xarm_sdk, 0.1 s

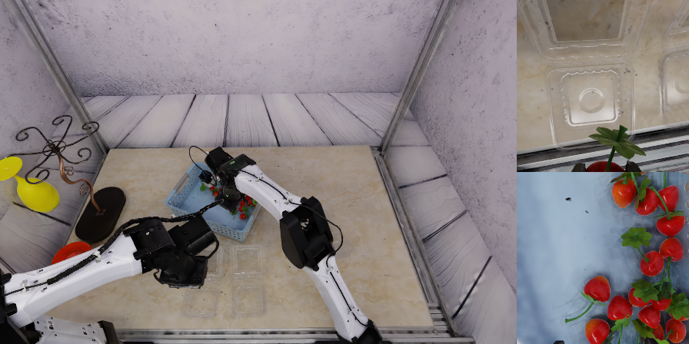R 427 23 91, 30 11 -95, 83 -52 20, 43. L 148 96 140, 8 -13 -99, -10 -99 12, 21. Camera -131 -67 874, 66 0 -75, 0 -100 -1
right.set_servo_cartesian([426.9, 22.6, 90.5, 167.9, -14.5, 60.8])
right.set_gripper_position(421)
left.set_servo_cartesian([147.9, 96.2, 140.5, 173.0, -5.5, -5.0])
left.set_gripper_position(207)

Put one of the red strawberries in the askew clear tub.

right.set_servo_cartesian([426.9, 22.8, 89.8, 167.9, -14.6, 60.9])
right.set_gripper_position(409)
left.set_servo_cartesian([147.1, 96.8, 137.9, 173.2, -5.4, -5.3])
left.set_gripper_position(112)
